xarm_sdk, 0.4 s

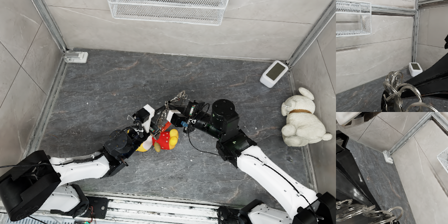R 304 -8 278, 47 86 -19, 71 -24 66, 2. L 302 24 256, 78 -61 15, -61 -79 -3, 2. Camera -47 -12 924, 46 2 -89, 8 -100 1
right.set_servo_cartesian([304.1, -7.6, 278.3, 105.9, -46.5, 139.6])
right.set_gripper_position(15)
left.set_servo_cartesian([302.4, 24.4, 255.9, -12.6, -81.3, 154.7])
left.set_gripper_position(19)

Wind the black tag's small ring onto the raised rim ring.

right.set_servo_cartesian([303.5, -4.1, 278.2, 105.3, -45.4, 140.9])
right.set_gripper_position(0)
left.set_servo_cartesian([303.8, 25.8, 255.9, -12.3, -81.4, 154.5])
left.set_gripper_position(0)
